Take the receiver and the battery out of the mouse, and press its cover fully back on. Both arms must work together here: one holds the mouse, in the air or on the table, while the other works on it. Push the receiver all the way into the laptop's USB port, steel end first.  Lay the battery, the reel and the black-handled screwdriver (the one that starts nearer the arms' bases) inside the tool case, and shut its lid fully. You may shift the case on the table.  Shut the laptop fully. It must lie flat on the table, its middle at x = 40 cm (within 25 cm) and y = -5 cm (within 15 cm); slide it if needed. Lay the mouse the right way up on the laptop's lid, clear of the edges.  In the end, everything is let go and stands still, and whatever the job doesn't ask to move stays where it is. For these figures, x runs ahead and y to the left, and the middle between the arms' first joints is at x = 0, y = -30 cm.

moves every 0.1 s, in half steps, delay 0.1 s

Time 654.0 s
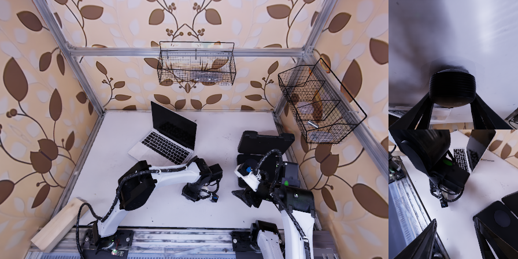C550 R538670320436562545558501581063 L497720332480597510458500409057

L499498498500500500460
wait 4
L498472499
L495446497
L517432501499480484490
L545418510499460463490
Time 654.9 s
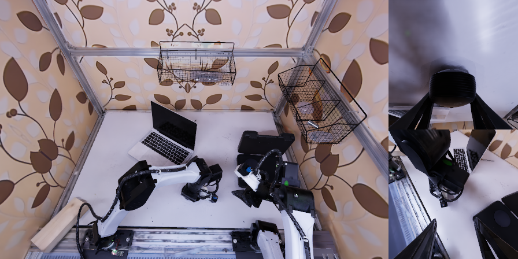C550 R538670320436562545558501581063 L495719331477597508459498409057

L575422520498430436490
L592430529492408417490
L600434535485398406490
L602436534475396403490
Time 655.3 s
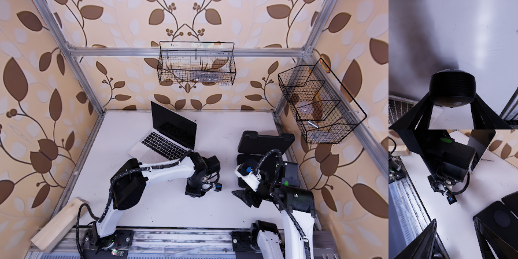C550 R538670320436562545558501581063 L502713334503600502497503400057

R489496541523484499500 L607422537468400399490
R478492582548468498500 L608404541464406394490
R456484617581448499500 L602386543457414392490
R436468636607436502500 L594372543454420386490
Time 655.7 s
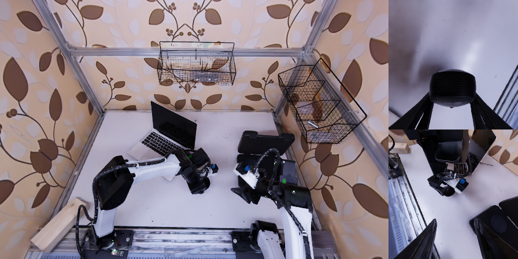C550 R536672328432558545550491586063 L509710337540592497544478413057

R419450622628428504500 L575356534445432385490
R408434605642424506500 L558342527441442384490
R402430564644422507500 L529320508434458384490
R400432530645424509500 L507302494432470383490
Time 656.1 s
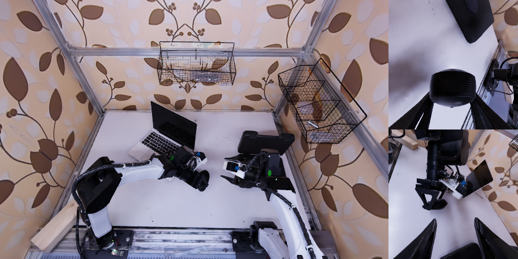C550 R524673343415534541519447583063 L510703339575566495555433450057

R404442487641426512500 L473298464434490390490
R410446456640426515500 L445300441438504395490
R421460432628432516500 L422320415449520411490
R431476416620438517500 L407338396459530425490
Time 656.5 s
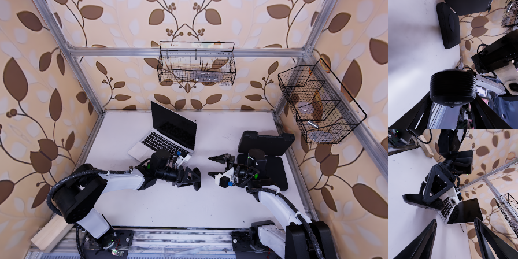C550 R510674338402511519499411546063 L500689331596527488526404493057

R438484431586458514500 L423376416480526446490
R440488453557474510500 L443410442495518462490
R450480473536484508500 L472432471509512474490
R462484484520490504500 L488444487515508479490
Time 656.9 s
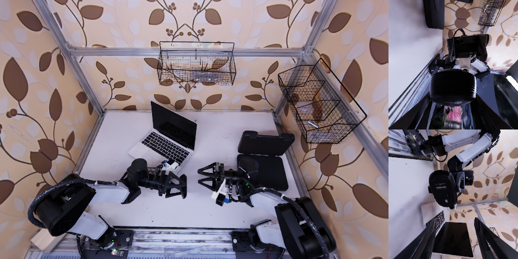C550 R500675328400503499497401517063 L490681321597508479510401511057

R480488496511498503500 L497448497520506482490
R488490501509500502500 L498452499522504483490
R493490506507502502500 L498456501523504485490
R493490506507502502500 L497458503521502486490
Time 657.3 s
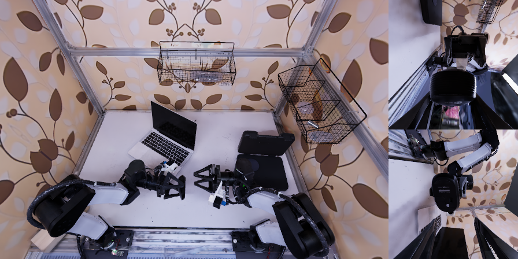C550 R498675326400503497497401514063 L489680320597506477508401511057

R493490506505502503500 L499462502521502486490
R493492506 L501468504517502489490
R495492506 L503478503512500492490
R497492505 L503486503507500496490
